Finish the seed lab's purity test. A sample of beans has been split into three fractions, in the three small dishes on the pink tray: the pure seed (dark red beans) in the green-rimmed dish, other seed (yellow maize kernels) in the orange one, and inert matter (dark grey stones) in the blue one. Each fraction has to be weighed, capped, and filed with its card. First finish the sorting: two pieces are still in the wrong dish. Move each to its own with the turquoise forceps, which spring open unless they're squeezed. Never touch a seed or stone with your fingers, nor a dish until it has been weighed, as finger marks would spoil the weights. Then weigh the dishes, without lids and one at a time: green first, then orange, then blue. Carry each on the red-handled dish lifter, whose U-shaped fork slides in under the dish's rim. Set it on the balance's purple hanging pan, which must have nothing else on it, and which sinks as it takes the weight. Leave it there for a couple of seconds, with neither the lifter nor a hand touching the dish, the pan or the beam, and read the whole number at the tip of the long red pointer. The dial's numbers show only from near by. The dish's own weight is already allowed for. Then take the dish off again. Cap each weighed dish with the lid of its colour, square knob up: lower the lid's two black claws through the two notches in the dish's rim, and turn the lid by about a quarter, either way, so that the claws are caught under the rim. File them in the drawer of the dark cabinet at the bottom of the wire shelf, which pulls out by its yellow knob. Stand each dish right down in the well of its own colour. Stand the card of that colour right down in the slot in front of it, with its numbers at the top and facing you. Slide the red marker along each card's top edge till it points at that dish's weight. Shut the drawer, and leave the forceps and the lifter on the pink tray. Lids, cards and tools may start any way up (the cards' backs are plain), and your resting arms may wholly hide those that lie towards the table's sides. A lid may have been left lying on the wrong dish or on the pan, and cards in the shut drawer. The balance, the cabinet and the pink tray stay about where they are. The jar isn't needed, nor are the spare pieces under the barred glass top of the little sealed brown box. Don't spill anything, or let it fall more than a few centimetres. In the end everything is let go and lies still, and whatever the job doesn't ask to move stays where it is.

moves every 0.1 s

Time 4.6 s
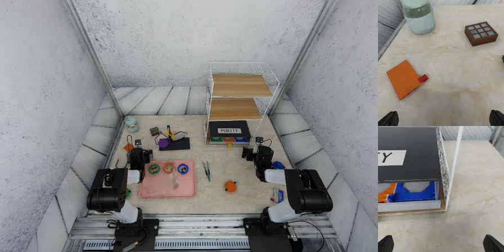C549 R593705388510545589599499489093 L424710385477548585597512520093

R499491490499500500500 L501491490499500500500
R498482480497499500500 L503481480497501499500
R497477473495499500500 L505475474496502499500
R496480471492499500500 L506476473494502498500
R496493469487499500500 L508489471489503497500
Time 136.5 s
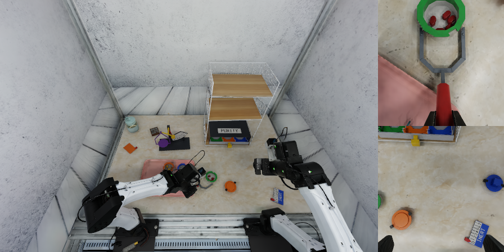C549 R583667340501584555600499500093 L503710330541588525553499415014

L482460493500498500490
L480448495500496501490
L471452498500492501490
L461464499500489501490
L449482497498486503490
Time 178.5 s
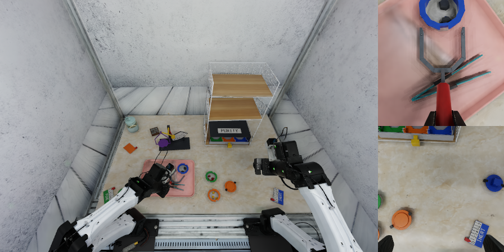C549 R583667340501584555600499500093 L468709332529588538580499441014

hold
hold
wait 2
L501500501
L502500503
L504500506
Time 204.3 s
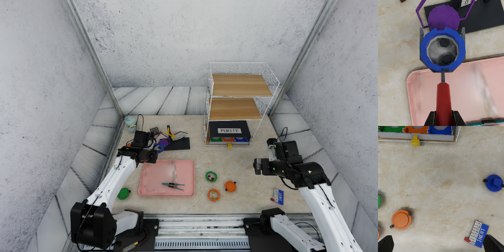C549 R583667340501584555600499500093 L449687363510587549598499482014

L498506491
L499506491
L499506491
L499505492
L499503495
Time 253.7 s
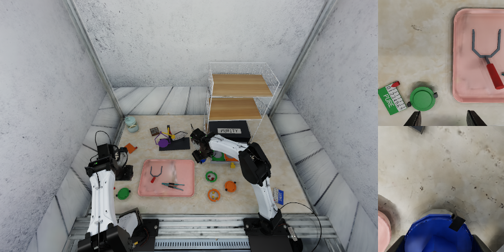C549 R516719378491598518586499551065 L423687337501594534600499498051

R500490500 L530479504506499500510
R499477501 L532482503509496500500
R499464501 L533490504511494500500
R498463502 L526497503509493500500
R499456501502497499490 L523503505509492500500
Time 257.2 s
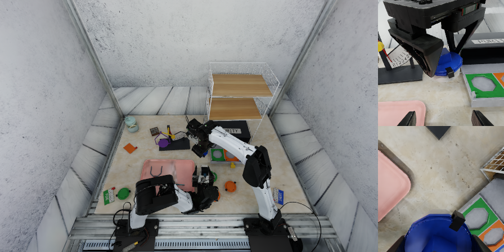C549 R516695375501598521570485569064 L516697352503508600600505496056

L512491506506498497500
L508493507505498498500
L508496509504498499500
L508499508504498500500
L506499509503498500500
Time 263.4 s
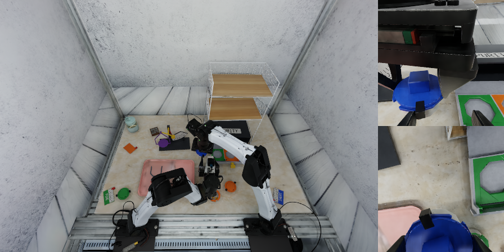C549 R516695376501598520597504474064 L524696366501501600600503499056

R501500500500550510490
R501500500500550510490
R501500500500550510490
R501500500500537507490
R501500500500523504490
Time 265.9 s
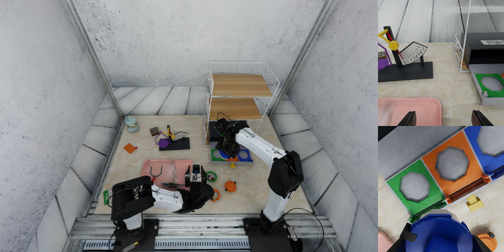C549 R552694371506598516584504446064 L505692350503517599600502497056

R553504512503464496490 L466500494488499502500
R551505515503464497490 L464501494487499502500
R551507517503464497490 L463501493486499502500
R548508522504467497490 L459502492485499503500
R546509527504469497490 L457503491483499503500
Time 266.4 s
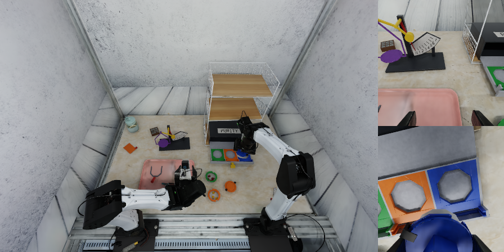C549 R576698377506598517597498477064 L493689348503531595600499497056

R531513528505474498490 L453503490481499504500
R517520527505479499490 L450503489479499504500
R504522521506485500490 L446503488477500505500
R497522514507490501490 L444501486475501504500
R496515508505493502490 L441498485472501504500
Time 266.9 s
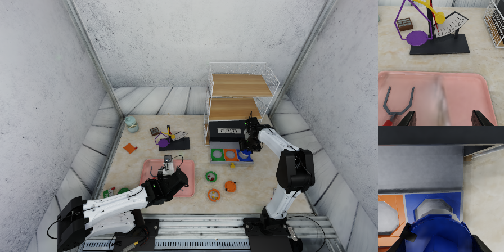C549 R584706383506598521600495493064 L473688347500554584600498501056

R495507507505495502490 L441495483471503504500
R495501507504496502490 L445496481471505504500
R496501505503497502490 L450499478472507504500
R496502502502498502490 L457501478473509503500
R496502502502498502490 L462499479476510502500
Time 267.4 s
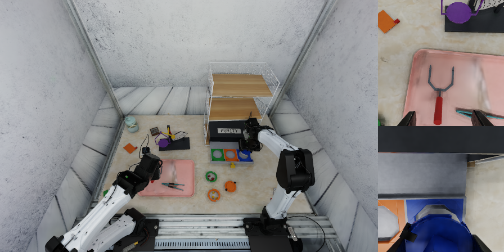C549 R583707385505597523600496496064 L448686344494578562600501508056

R497502501 L465496480479511500500
L467494481481511499500
R499499501 L466494482482511499500
R499498500 L465495484483511499500
R500498499 L463503484485512499500
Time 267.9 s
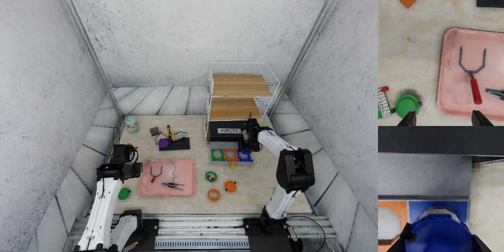C549 R583707385504597524600497497064 L429685340495591542600501510056

R500498499 L462510485487512498500
R500497500 L478508488492512499500
R500497500 L495500493497511499500
R501497500 L507493498501510500500
R501497500 L507492498501506499500
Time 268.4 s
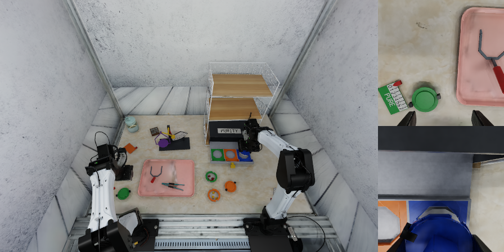C549 R583708385504597524600497497064 L420689337499595532600500503056

R500497500 L505492498501504500500
R500497500 L505492498
L504493499
L502494499
L501497499
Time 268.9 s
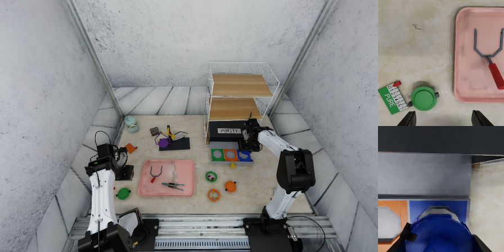C549 R583707385504597525600497497064 L421688337500595532600500499056

hold
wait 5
R500502500499500500490
R499505498498501501490
R499506498497501501490
R499509498497501501490
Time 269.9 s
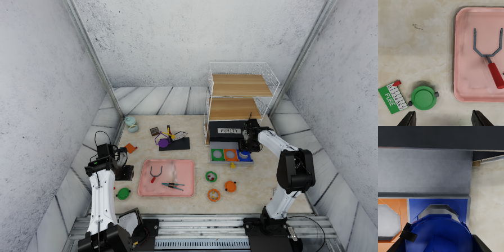C549 R583707384503597524600497497064 L421687337500595532600500499056

R499512498496501501490
R499512498496501501490
R499512498496501500490
R500512498497501500490
R500512499497501500490
R500512499497501500490
R500512498496501500490
R500510498497501500490
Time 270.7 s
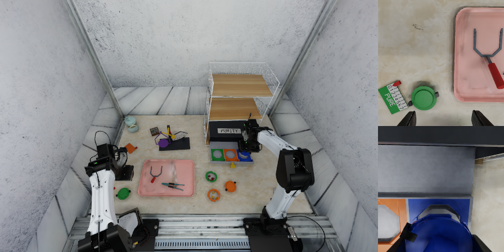C549 R582709384503598522600498496064 L421687337500595532600500499056

R500507499
R500502499
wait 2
R500504499499500500490
R500507499498500500490
R500508498
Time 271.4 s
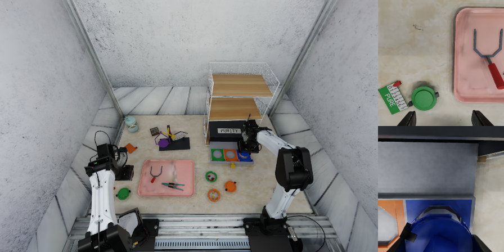C549 R582711384503598520600498496064 L421687337500595533600500499056

R500509498497500500490
R500509498
R500508499498500500490
R500505499
R500503499
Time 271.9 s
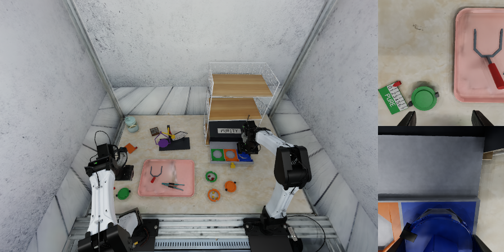C549 R582713383503598517600497496064 L421687337500595533600500499056

hold
hold
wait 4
R500501499499500500514 L495497494498508502537
R500501499499500500512 L490493489495516505537
R500501499499500500509 L487505484491530509520
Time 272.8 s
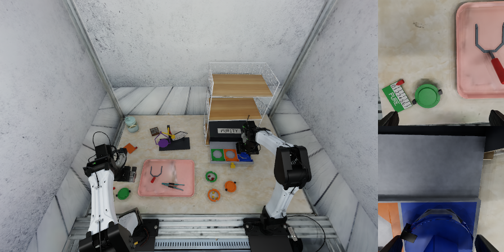C549 R582714383503598517600497496075 L419687335500595531600503492092

L486517483488542511500
L488530482485551512500
L488537480483556511500
R500491500 L488539481483560510500
R500482498 L485538482485561509500
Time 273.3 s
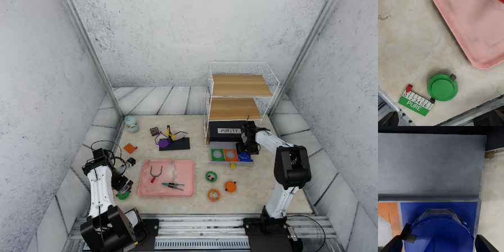C549 R582714383503599516600497496075 L414698329502599513578507438093

R501472497 L486544484486559506500
R501463497 L486550484487557504500
R511450483504499501500 L490536490491541502500
R522440469505499502500 L493519495495526502500
R530437454507498502500 L494504500499514502500
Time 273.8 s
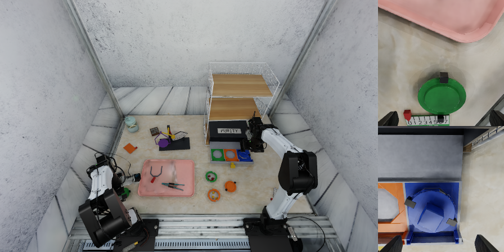C549 R587700379502598520600499494075 L410712326501600500537500407093

R531444443506497502500 L498501498499508500500
R526456435504495501500 L500502496498504499500
R523462433504493501500 L502502495497503498500
R521469431505493500500 L502502495497501498500
R520474429506492499500 L502501495
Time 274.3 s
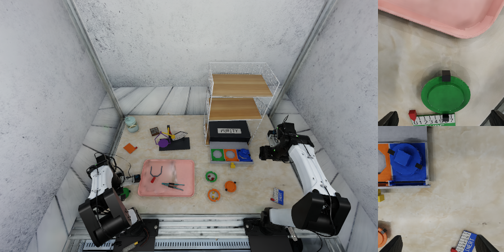C549 R600682355502595530600500493075 L410712326500600500531500405093

R514500437504492499500 L502500495
R509524446503492499500 L502500496
R501527468501492500500 L501500498
R499513488502492499500
R499497505505493498500
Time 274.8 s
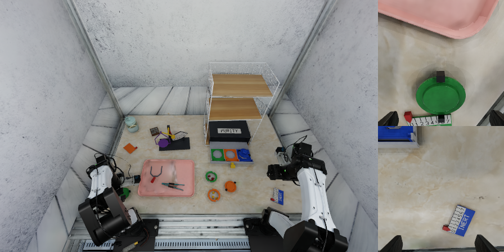C549 R604688337501595530600500496075 L410712325501600498531498405093

R499495506505495498500
R499495505504496499500
R498496504503497499500
R498496503503498499500
R499496502
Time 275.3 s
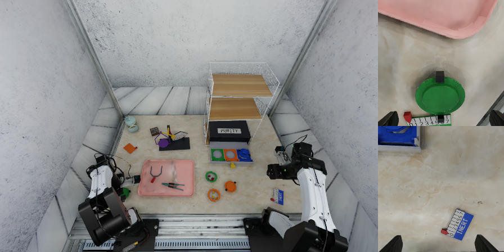C549 R604687338501595532600499499075 L410712325501600498532498405093

R500497501
hold
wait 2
L498506501
L498511502
L497514502
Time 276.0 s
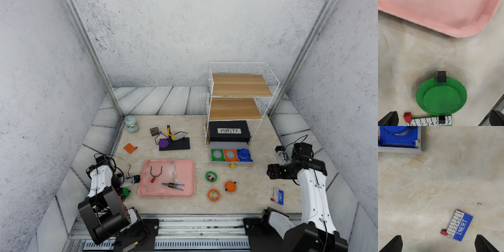C549 R604686338501594533600499499075 L410714325501600498532497405093

L498515501
L498512500
L499511501
L500511501
L501513500
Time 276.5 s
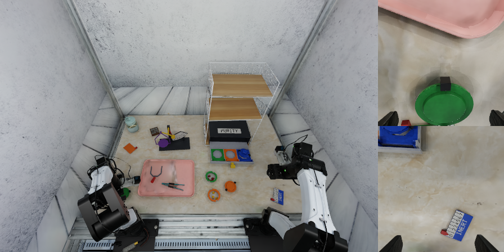C549 R604686338501594533600499499075 L409717325501600498533498406093

L501513499
L501511500
L500508500
L501506500
L501505499501501500495
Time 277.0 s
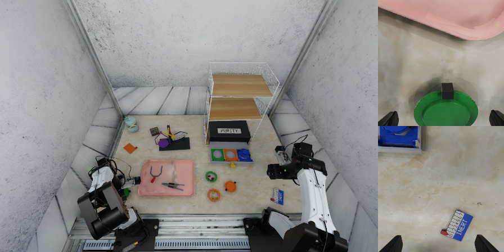C549 R604686338501594533600499500075 L409719326501600498533498406092

L502505498500501500495
L502504498500501500490
L502504499500501500490
L501503499500501500493
hold
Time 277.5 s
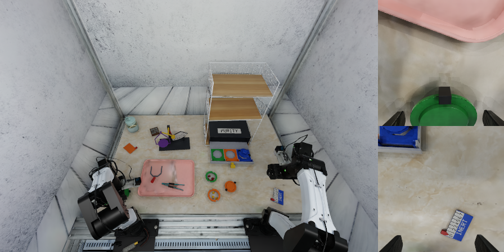C549 R604686338501594533600499500075 L409720325501600498533498406079

hold
hold
hold
L501500500500500500495
L501500500500500500495
